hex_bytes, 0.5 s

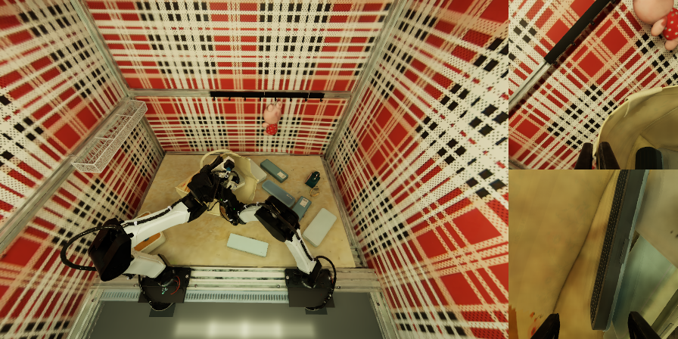R -195 767 526, -54 17 82, 47 87 13, 50. L -146 557 519, 15 -7 99, 71 71 -6, 5. Camera 895, 1 77 64, 100 -1 0

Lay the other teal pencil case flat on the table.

7E982192E78C8428D271E8018058007F580C7FFFFF
